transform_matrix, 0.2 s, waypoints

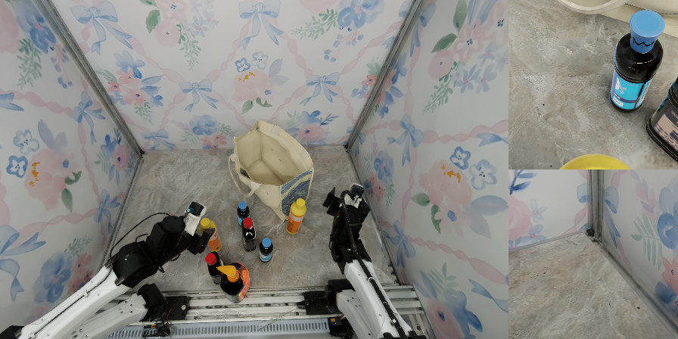R 305 -374 228, 88 -43 -19, -44 -90 -2, 92. L 207 131 227, 66 -44 -61, -56 -83 -1, 67. Camera -90 -32 918, 61 -1 -80, -3 -100 -1
right matrix: 0.161 -0.438 0.884 0.305 -0.101 -0.899 -0.427 -0.374 0.982 -0.020 -0.189 0.228; gripper: 0.092
left matrix: 0.501 -0.557 0.662 0.207 -0.345 -0.830 -0.438 0.131 0.794 -0.009 -0.608 0.227; gripper: 0.067

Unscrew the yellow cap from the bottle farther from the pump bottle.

left matrix: 0.469 -0.579 0.667 0.214 -0.335 -0.816 -0.472 0.123 0.817 -0.002 -0.576 0.232; gripper: 0.066
